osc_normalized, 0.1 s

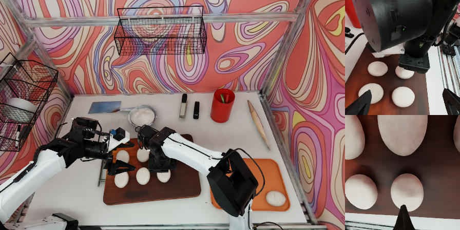R 236 -16 88, 3 9 -100, 8 -99 -9, 0. L 236 90 200, 11 -85 -51, -97 -21 13, 98. Camera -100 -99 854, 63 5 -78, 4 -100 -4

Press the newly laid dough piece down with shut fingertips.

[0.000, 0.000, -0.015, -0.009, 0.006, 0.003, 1.00, -0.001, 0.000, -0.002, 0.000, 0.000, 0.000, -1.00]
